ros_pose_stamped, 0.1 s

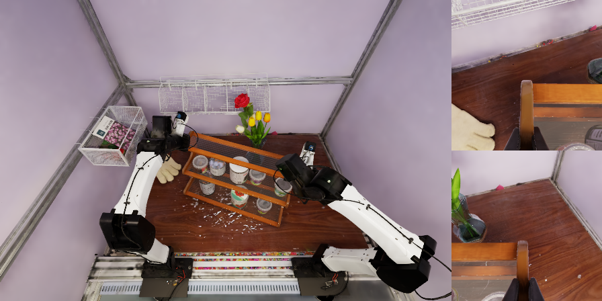R 276 -213 315, 78 -31 -55, -36 -93 2, 11. L 439 234 305, 74 -28 -62, -35 -94 0, 11. Camera -123 59 891, 64 1 -77, 0 -100 -1
right_pose: {position: {x: 0.2764, y: -0.2132, z: 0.3148}, orientation: {x: 0.867, y: -0.154, z: 0.465, w: 0.096}}
right_gripper: {position: 0.0109}
left_pose: {position: {x: 0.4390, y: 0.2343, z: 0.3053}, orientation: {x: 0.885, y: -0.161, z: 0.430, w: 0.078}}
left_gripper: {position: 0.0107}

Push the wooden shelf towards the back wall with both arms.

right_pose: {position: {x: 0.2990, y: -0.2114, z: 0.3265}, orientation: {x: 0.864, y: -0.126, z: 0.483, w: 0.074}}
right_gripper: {position: 0.0000}
left_pose: {position: {x: 0.4392, y: 0.2388, z: 0.3216}, orientation: {x: 0.879, y: -0.132, z: 0.452, w: 0.069}}
left_gripper: {position: 0.0000}
